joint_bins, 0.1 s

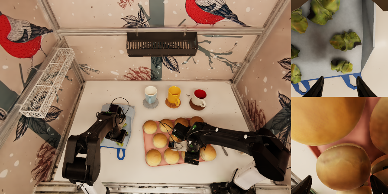R joints 45 92 55 -58 5 -26, 178 -149 53, -2 -14 -99, 95 -31 2, 92. L joints -12 100 63 -51 1 11, 299 238 50, 1 -1 -100, -40 -92 1, 55. Camera -74 108 897, 61 -5 -79, -10 -99 -1

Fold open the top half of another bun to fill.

128 129 127 129 129 129 255 128 129 127 130 128 128 152
